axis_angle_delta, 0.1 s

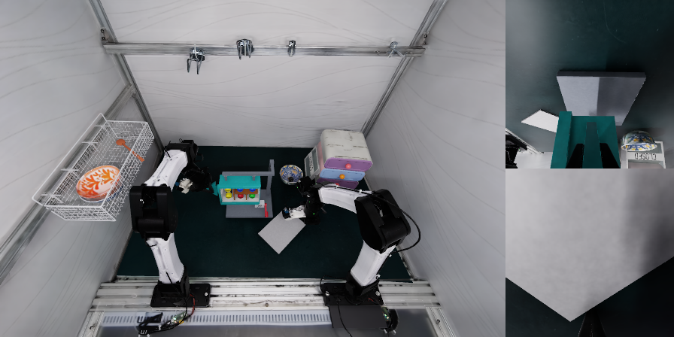R 286 -190 13, 1 0 -100, 100 4 1, 0. L 364 228 145, -1 -42 -91, 100 0 -2, 10. Camera -125 64 865, 64 -2 -76, -1 -100 1

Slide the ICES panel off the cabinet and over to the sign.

right position: -2.1 1.0 -0.1; rotation: -0.44 0.37 0.82 1.4
left position: 0.0 0.0 0.0; rotation: -0.19 0.92 0.33 0.1; gripper: 0.0
